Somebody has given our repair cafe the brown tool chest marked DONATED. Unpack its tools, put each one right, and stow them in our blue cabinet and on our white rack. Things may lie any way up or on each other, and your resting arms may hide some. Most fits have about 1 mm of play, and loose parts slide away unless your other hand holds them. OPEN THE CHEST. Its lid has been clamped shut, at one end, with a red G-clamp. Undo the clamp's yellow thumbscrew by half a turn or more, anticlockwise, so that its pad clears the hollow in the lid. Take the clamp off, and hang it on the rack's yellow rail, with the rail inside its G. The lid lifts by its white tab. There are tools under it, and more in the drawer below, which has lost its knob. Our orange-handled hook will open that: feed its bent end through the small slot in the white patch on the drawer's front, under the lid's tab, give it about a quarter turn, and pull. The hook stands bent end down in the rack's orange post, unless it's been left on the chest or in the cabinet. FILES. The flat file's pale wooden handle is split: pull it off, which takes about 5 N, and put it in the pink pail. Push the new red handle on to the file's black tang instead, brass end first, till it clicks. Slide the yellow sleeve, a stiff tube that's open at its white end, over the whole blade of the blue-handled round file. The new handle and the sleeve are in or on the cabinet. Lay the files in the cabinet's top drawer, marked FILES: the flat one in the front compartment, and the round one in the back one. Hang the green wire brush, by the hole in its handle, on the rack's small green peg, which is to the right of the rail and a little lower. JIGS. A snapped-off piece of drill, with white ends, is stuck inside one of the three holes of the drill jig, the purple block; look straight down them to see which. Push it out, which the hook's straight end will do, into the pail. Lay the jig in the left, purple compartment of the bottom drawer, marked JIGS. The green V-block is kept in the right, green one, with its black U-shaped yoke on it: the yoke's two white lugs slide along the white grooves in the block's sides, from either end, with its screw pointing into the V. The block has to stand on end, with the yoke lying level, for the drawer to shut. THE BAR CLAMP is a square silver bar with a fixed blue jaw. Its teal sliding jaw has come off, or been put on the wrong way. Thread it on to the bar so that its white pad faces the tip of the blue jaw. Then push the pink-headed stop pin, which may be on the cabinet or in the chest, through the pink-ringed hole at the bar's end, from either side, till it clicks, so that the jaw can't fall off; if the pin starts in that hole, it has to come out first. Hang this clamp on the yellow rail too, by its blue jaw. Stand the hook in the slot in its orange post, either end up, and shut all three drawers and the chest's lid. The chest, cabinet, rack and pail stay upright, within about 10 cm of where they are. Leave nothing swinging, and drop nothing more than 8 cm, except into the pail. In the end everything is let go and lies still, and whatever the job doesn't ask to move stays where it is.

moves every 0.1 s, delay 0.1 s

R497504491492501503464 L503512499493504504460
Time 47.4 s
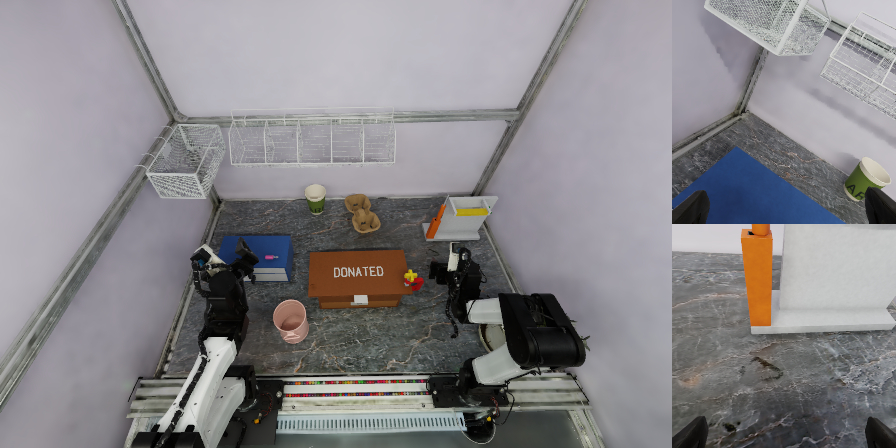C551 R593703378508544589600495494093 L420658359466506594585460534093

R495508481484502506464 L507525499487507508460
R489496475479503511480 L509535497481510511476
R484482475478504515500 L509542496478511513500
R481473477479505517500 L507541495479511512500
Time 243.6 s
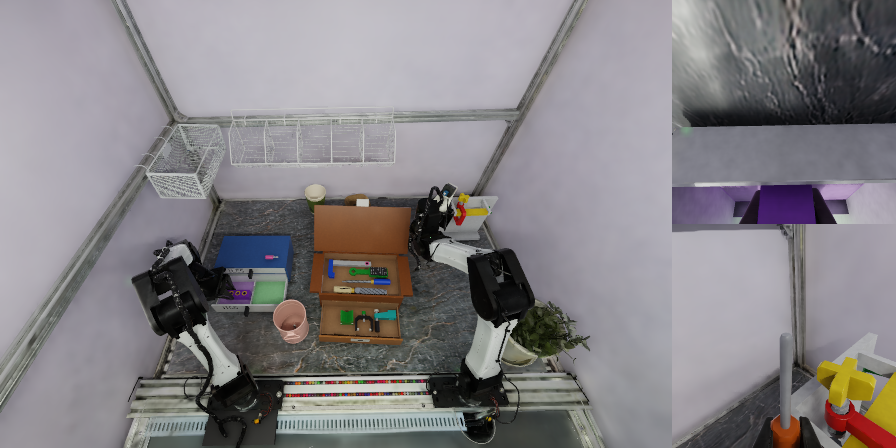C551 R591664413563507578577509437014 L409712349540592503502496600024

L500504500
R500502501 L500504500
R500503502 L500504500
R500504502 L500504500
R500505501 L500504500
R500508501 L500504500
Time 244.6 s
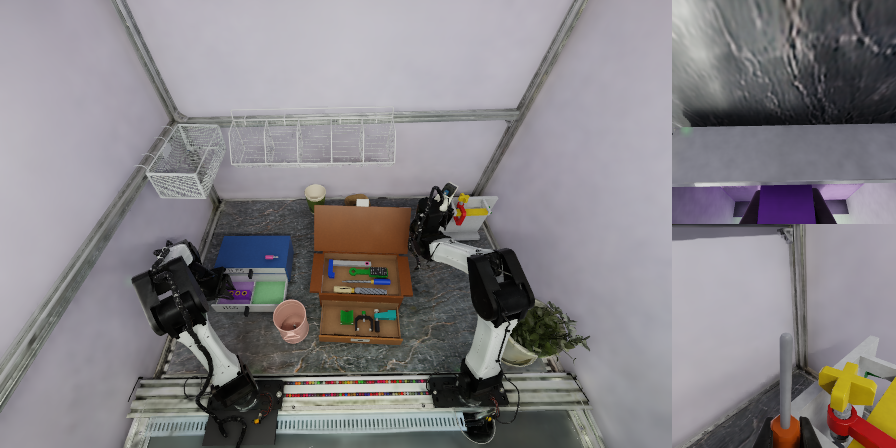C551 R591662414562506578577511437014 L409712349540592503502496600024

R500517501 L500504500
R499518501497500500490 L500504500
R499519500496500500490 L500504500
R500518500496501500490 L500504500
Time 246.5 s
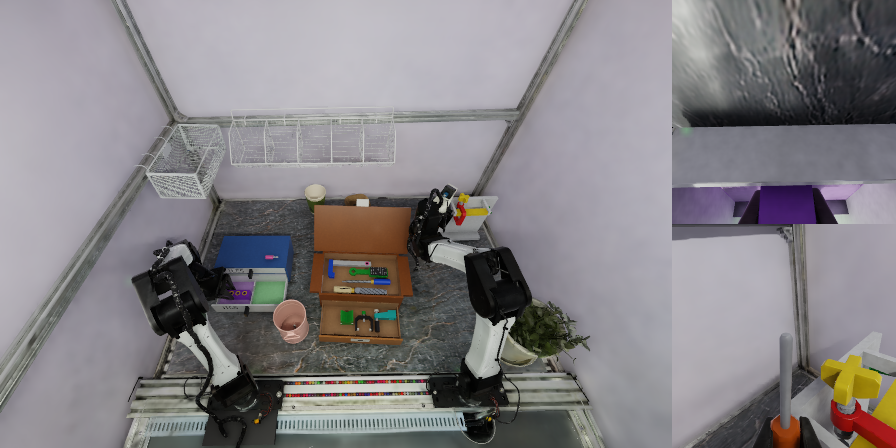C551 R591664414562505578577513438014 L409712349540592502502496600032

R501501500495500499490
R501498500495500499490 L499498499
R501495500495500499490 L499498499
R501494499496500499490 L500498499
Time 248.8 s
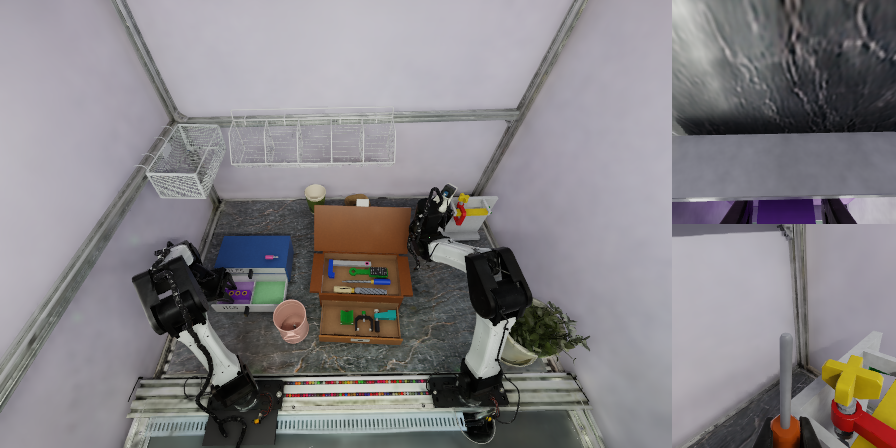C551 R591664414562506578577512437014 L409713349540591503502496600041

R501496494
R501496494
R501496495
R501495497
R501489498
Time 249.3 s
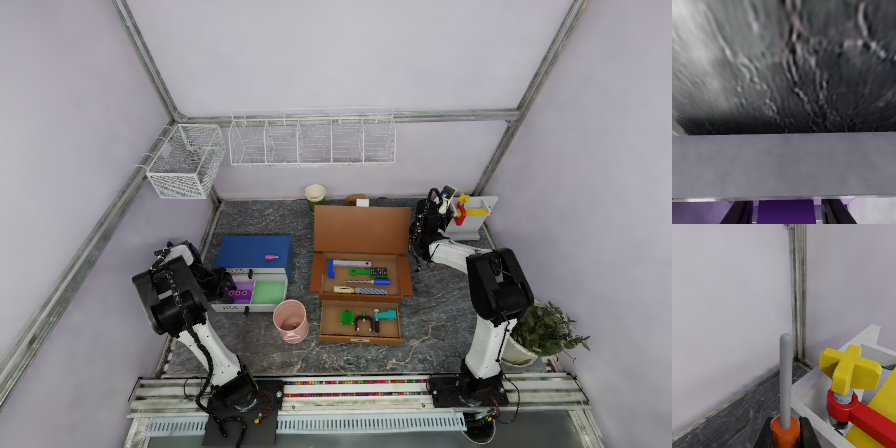C551 R591666413562509578577509437014 L409713349540591503502496600041

R501489498
R501493498504501500490
R501498497505501500490
R501502497505501500490
R501506498504501500490
R501508499
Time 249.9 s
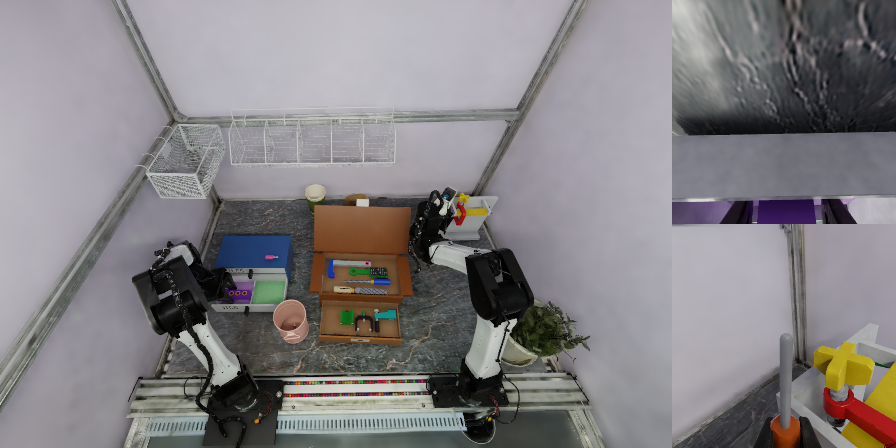C551 R591666412562507578577512438014 L409713349540591503502496600041

R501508500
R500510501
R500511501499501499490
R500512501
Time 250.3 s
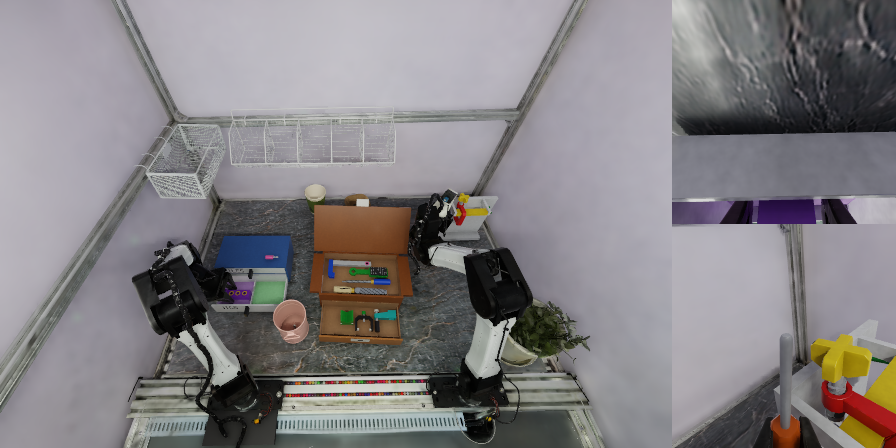C551 R591668412562507578577513438014 L409713349540591503502496600041

R500510500
R500509500
R500507500
R500506500
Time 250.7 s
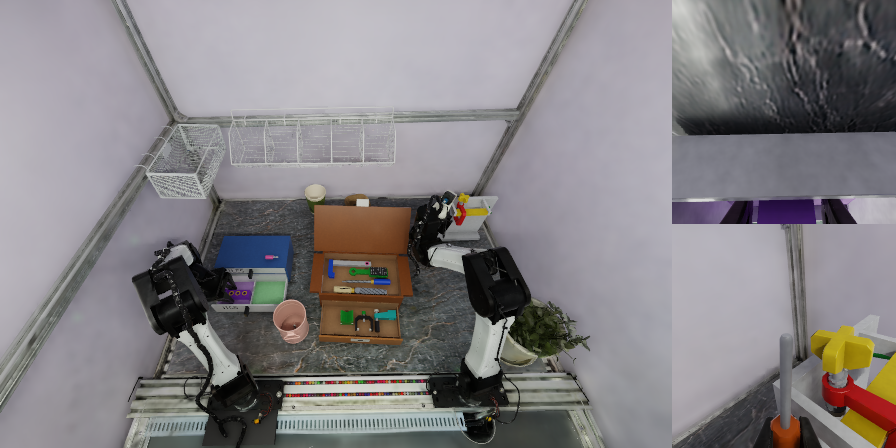C551 R591669412562507578577513438014 L409713349540591503502496600041

R500506500
R500506500
R500506500
R500506500
R500506500
R500506500499502499514
R500506500499502499511
R500505500499502499509
R499492503504500500500
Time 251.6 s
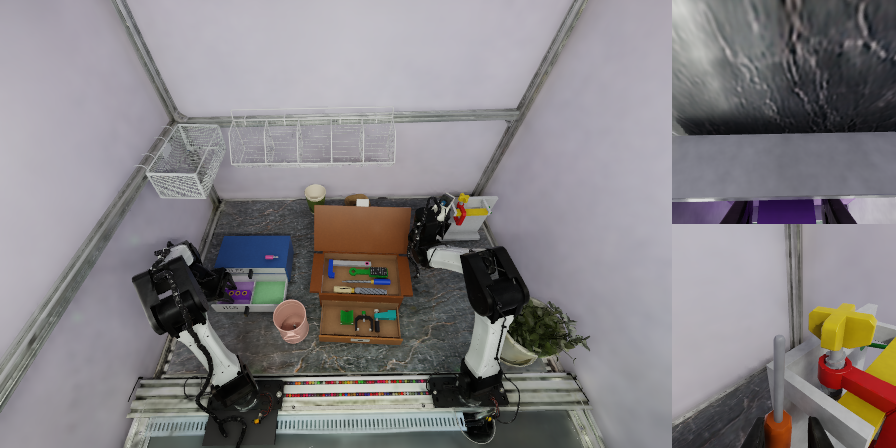C551 R592675411563511577577507436025 L409713349540591503502496600041

R499481503508500501500
R499479503509500502500
R499480503509500502500
R499483503507500502500
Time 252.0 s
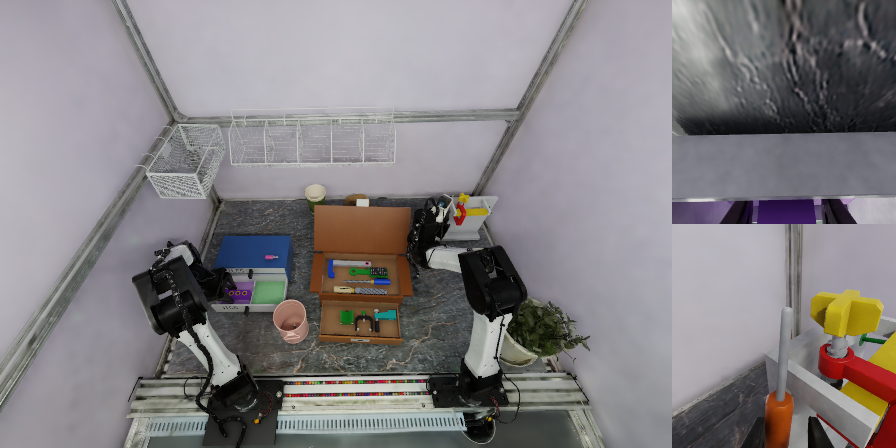C551 R592675411563510577577506436025 L409713349540591503502496600041

R499486503505500502500
R499490502503500501500
R500494501
R500497500
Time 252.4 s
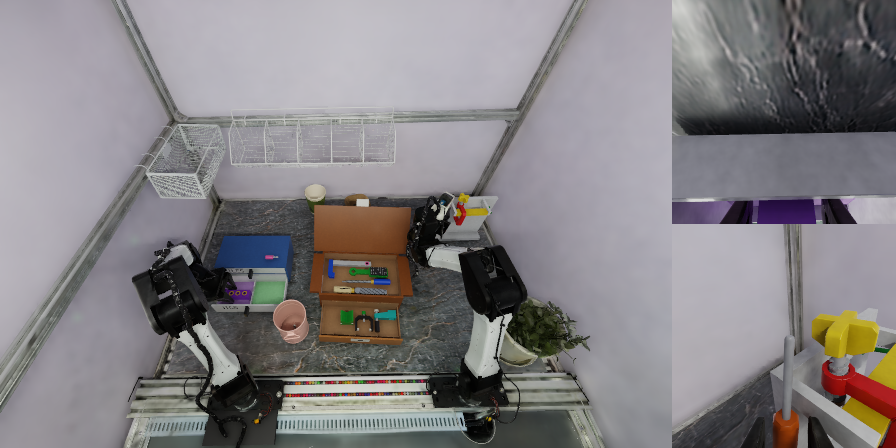C551 R591672412563507577576510436025 L409713349540591503502496600041

R500498499
R500498499
R500498499
R500498500
R500498499
R500498500
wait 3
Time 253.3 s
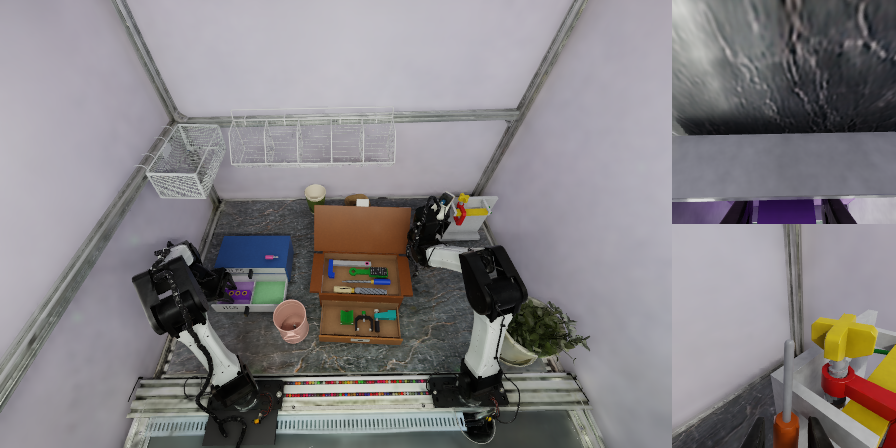C551 R591672412563507577576510436025 L409713349540591503502496600041

hold
hold
R497498493498500500500 L499491497498500499500
R493496487496501499500 L497483494497501498500
R488485482495500499500 L494479495
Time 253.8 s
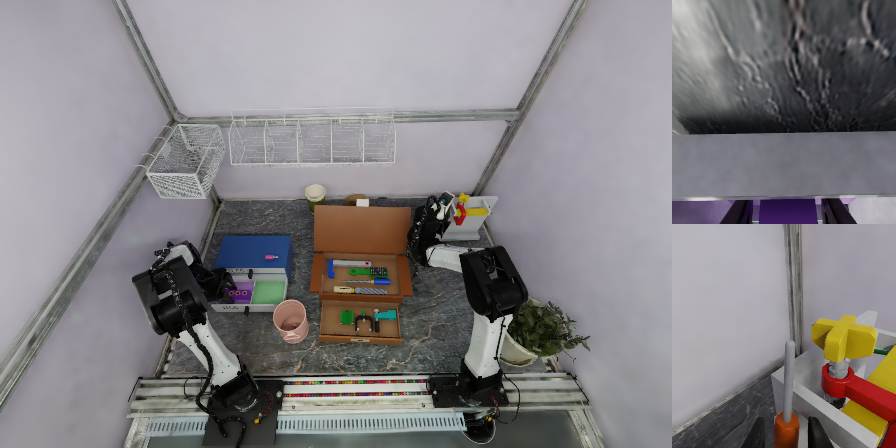C551 R591671412563507577576510436025 L409713348541591502502497600041

R485480481494498499500 L491477499499500500500
R479488476490493501500 L492481500500500501500
R474499473487488503500 L494483501
R479512479487489502500 L495487501
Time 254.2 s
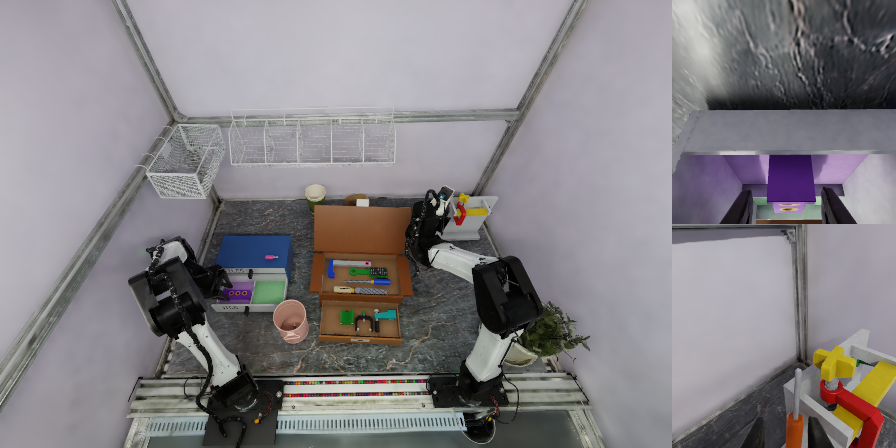C551 R584659406560509580579511440025 L407708348541591501502498600041

R477521478484487502500 L496491502501500501500
R475526476482486502500 L497495501
R475526475482486502500 L497496501
R472520472483485503500 L498496501
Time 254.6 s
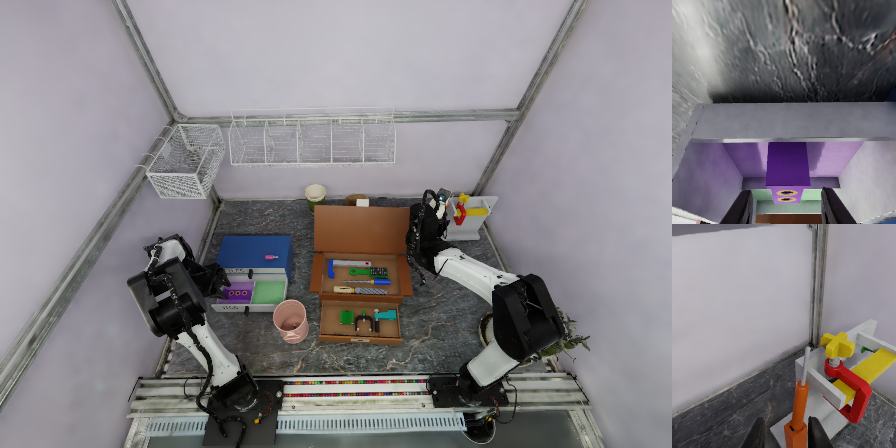C551 R577657398549518585586508449025 L406706349541591502502497600041

R472519470483485504500 L498496501
R476522474483486503500 L498496501
R474523472482486504500 L498496502
R473522470481486504500 L498496502
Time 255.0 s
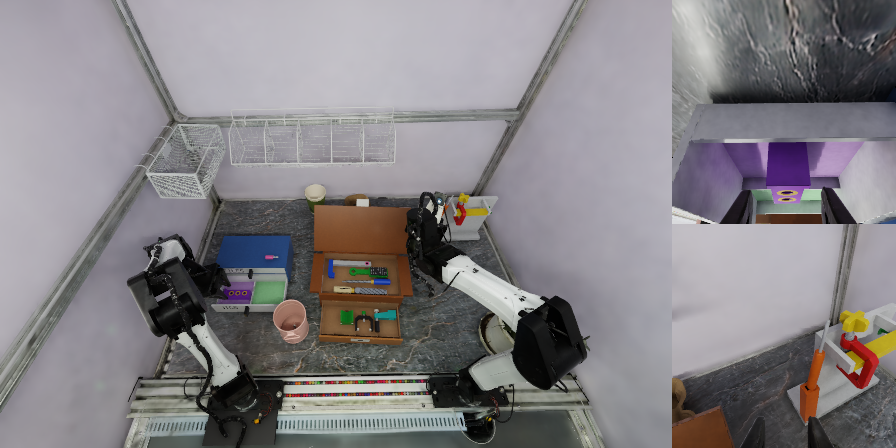C551 R568655389535529589592508461025 L406706349541591502502497600041

R475520474483488503500 L498497502
R473514473484488505534 L499498501
R473512471483488505534
R477513475485490505518
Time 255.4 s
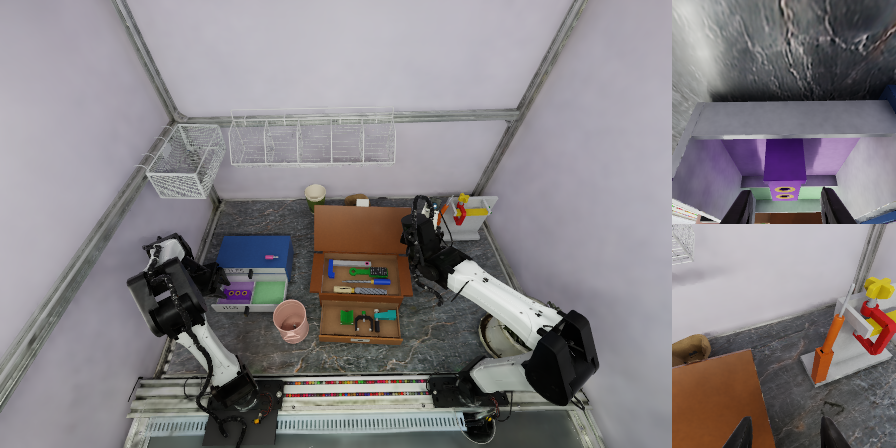C551 R561657382524541588595508470040 L406705349541591502502497600041

R475513472484490505500
R474516470482490505500
R477515474484491503500
R475516472483491504500
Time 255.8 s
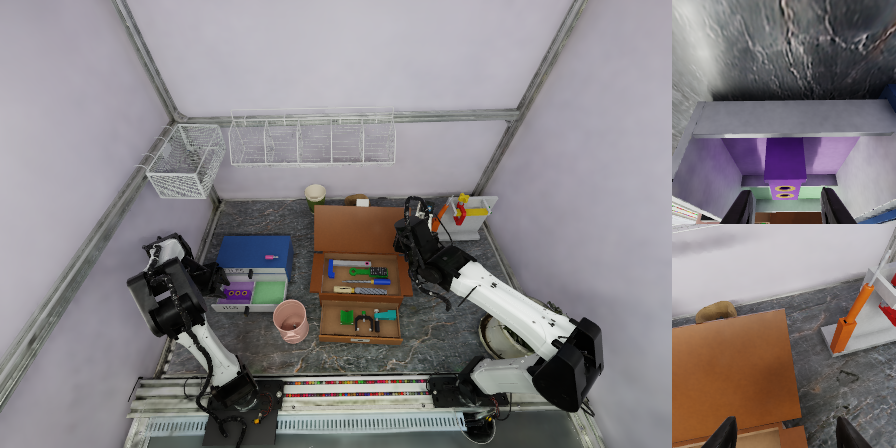C551 R551657372510554584598511482058 L406705349541591502502497600041

R475517469481492503500
R477516473483493503500
R475519472481493502500
R474527471479494501500
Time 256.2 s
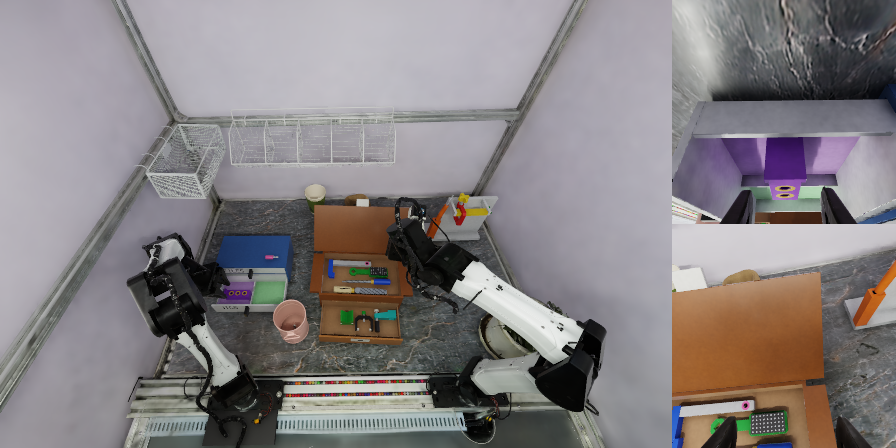C551 R544656365500562578598514489058 L406705349541591502502497600041

R475528474480494500500
R473531473480495500500
R473532472479495499500
R474530474480496499500
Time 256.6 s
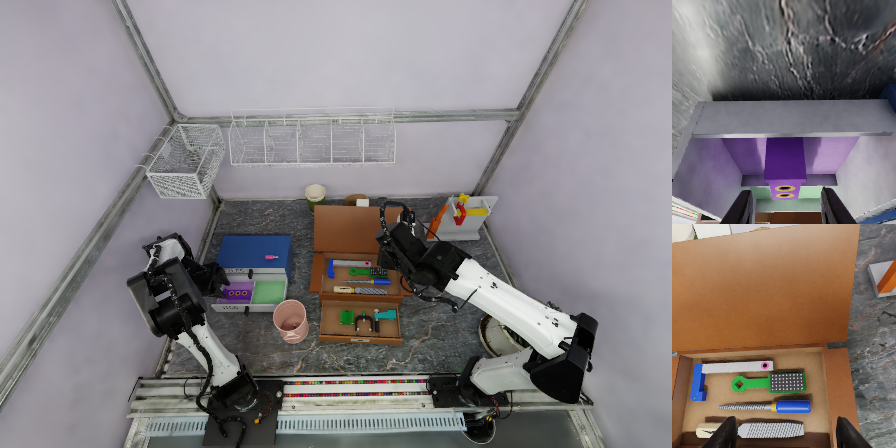C551 R535659356492574567598516494058 L406705349541591502502497600041

R472532474480496498500
R472535473481497498500
R471536474481497497500
R472540475482497496500
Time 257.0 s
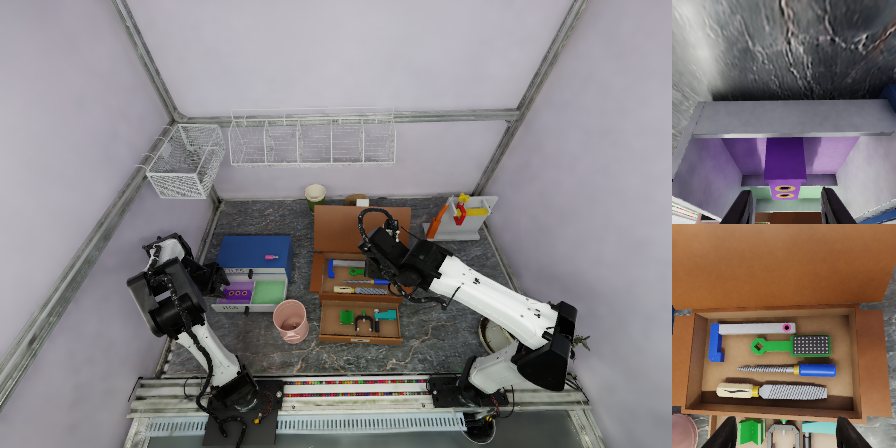C551 R525664348488583554599517497058 L406705349541591502502497600041

R473542477483498496500
R474543477484498496500
R475546478485499495500
R476547479486499495500
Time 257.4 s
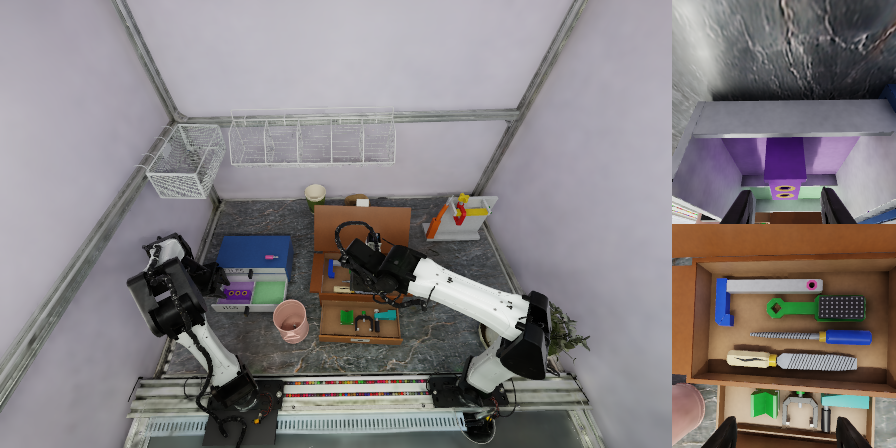C551 R516674341487590542599515499058 L406705349541591502502497600041

R478549480487499494500
R480551482488500494500
R482552484489500495500
R487546487491500495500
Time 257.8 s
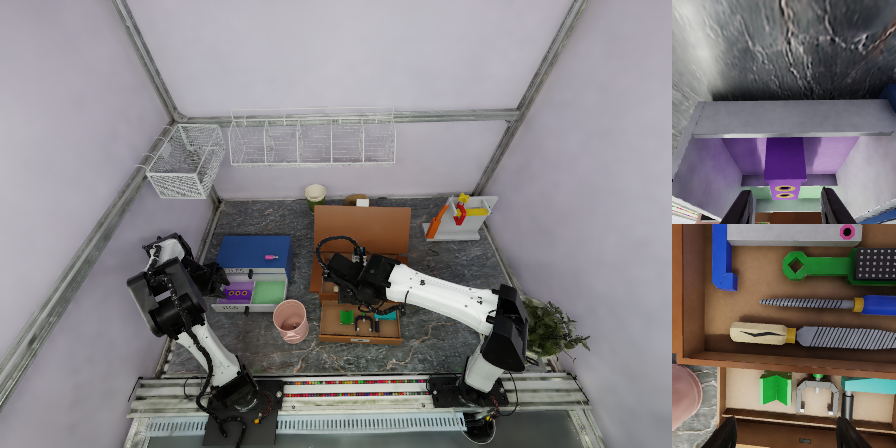C551 R510683336489594534599511499058 L406705349541591502502497600041

R492544488492500495500
R495542489492500494500
R497541490493500494500
R500540492493500494500
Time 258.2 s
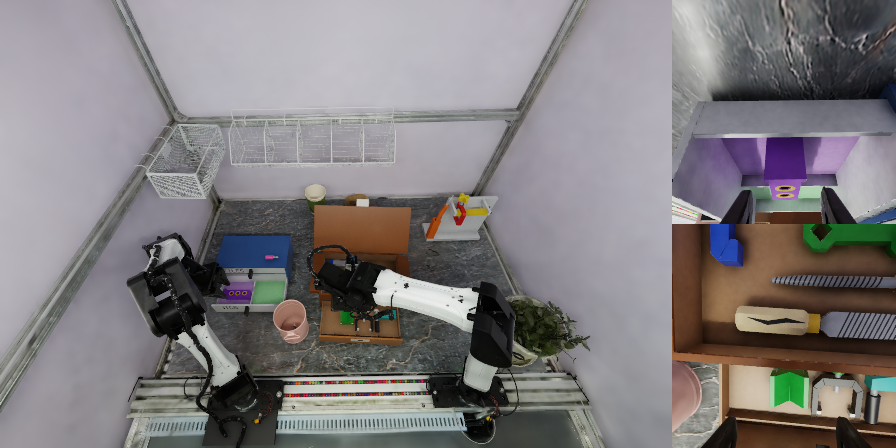C551 R505692333490595528599511499058 L406705349541591502502497600041

R502538493494500494500
R503534495495500494500
R504532495495500494500
R506532495495500494500
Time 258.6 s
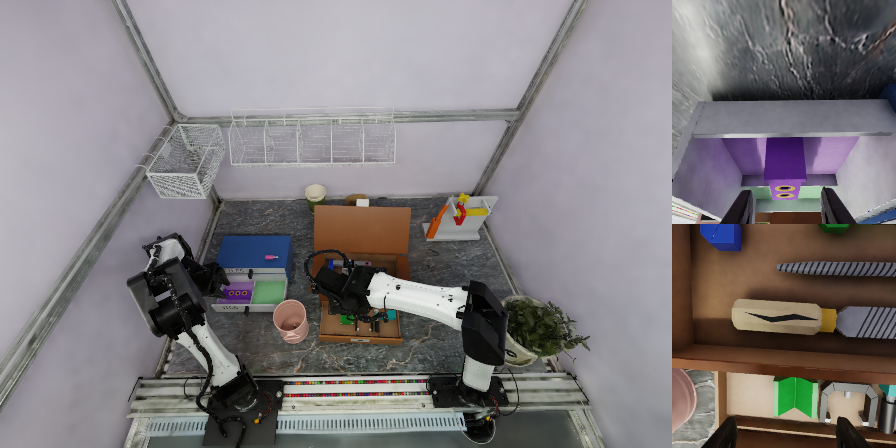C551 R503697332490596527599510499058 L406705349541591502502497600041

R507532495495500493500
R509533495495500493500
R509531496495500493500
R509528495495500493500
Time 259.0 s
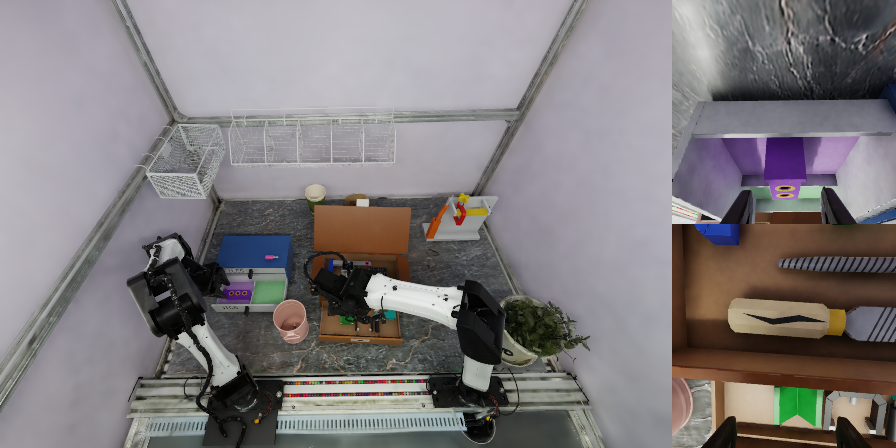C551 R503699332490596526599510499058 L406705349541591502502497600041

R509525496496500493500
R509523496496500493500
R509523496496500493500
R509523496496500493500
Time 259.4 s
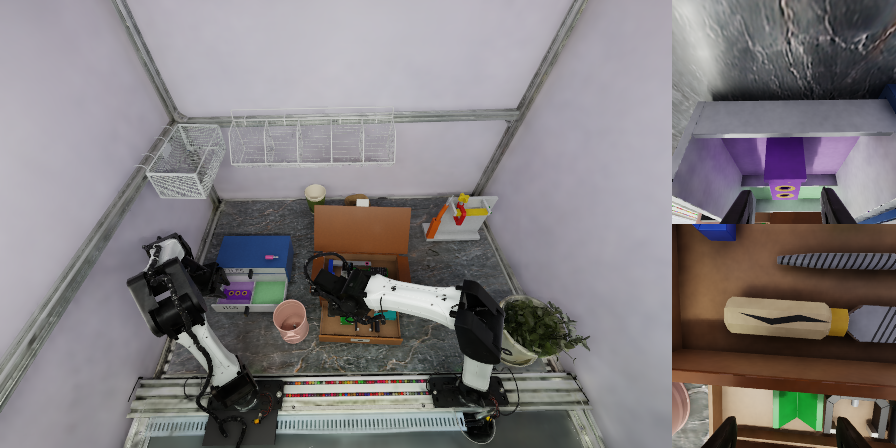C551 R503701332491596526600510499058 L406705349541591502502497600041

R509520496496500494500
R507512497497501496500
R503504499
hold
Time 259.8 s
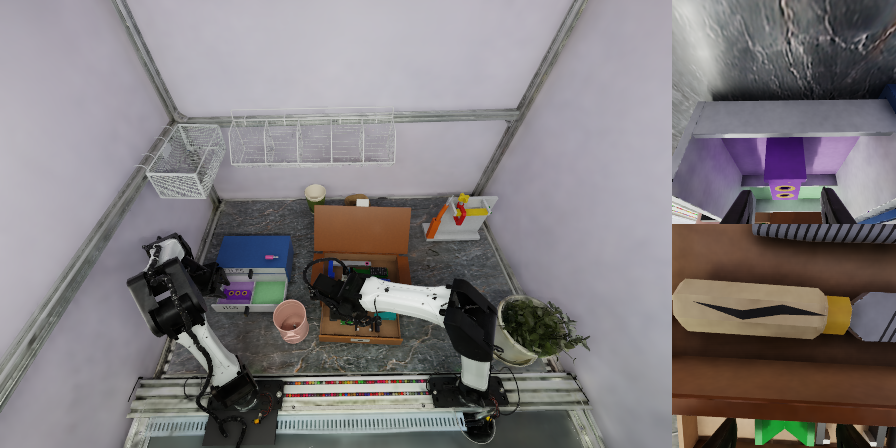C551 R505706331496597523600504499058 L406705349541591502502497600041

hold
R499505502501501501500
R497509504502502502500
R497510505502503503500
R497511505503503502500
R497509505503502502500
